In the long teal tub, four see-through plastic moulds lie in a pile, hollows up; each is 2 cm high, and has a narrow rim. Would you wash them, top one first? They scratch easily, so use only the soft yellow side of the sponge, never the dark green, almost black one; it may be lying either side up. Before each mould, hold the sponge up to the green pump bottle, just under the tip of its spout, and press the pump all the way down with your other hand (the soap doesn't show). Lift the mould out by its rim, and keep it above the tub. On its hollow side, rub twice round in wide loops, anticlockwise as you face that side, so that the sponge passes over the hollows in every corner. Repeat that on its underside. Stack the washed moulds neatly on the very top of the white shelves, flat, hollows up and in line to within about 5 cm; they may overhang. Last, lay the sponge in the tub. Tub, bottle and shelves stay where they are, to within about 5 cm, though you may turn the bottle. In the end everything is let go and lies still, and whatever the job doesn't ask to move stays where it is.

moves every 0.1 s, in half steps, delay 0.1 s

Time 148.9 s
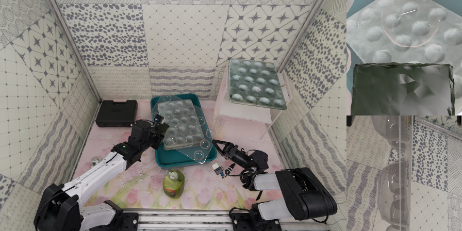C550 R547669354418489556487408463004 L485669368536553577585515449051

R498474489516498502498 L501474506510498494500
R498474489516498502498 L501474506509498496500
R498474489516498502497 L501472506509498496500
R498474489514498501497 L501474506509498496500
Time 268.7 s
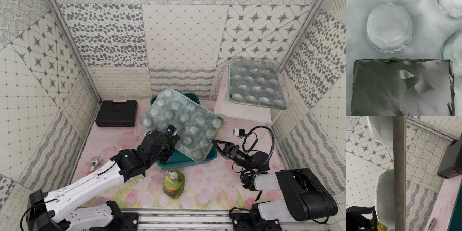C550 R546665352416485552509591540004 L497660346540557572579518442051

L470426460513484487500
L468432453511484486500
L466430443511486486500
L469432456512486484500
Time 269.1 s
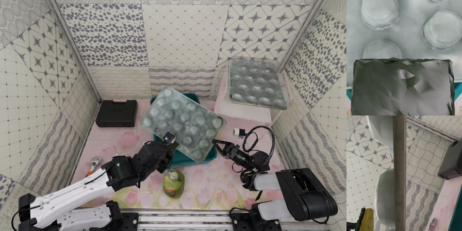C550 R546665352416484552509591541004 L495657335539557572579519442051

L468434470512482484500
L472442479511482486500
L476442480512484484500
L477442486510484482500
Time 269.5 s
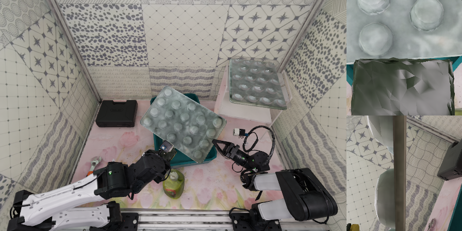C550 R546665352416484552509590542004 L492654327538557572579521442051

L478442491510484482500
L481442495511484480500
L482444498511486480500
L482446498511486480500
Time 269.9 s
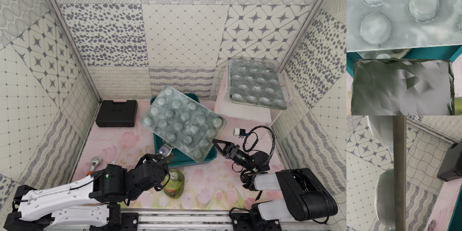C550 R546665352417484553509590542004 L491653323537557573579522443051

L484444498511488480500
L488444499511488480500
R500504500517504488497 L488446505509488480500
R500504500537508474497 L489448510509488480500
